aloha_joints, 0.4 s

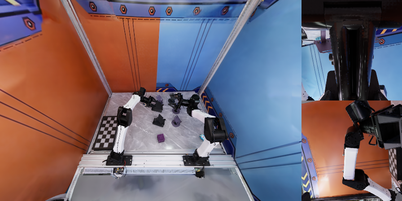R joints 4 103 62 50 -74 108, 401 -113 276, 18 98 4, -15 7 -99, 93. L joints -17 138 124 -54 66 -102, 453 5 155, -12 -91 -39, 96 -21 19, 48. Camera -114 55 885, 64 0 -76, 0 -100 0
[-0.304, 2.416, 2.172, -0.939, 1.144, -1.788, 0.51, 0.068, 1.789, 1.074, 0.871, -1.295, 1.888, 1.00]

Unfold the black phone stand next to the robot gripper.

[-0.337, 2.557, 2.205, -0.898, 1.140, -1.919, 0.34, 0.068, 1.789, 1.074, 0.871, -1.295, 1.888, 1.00]
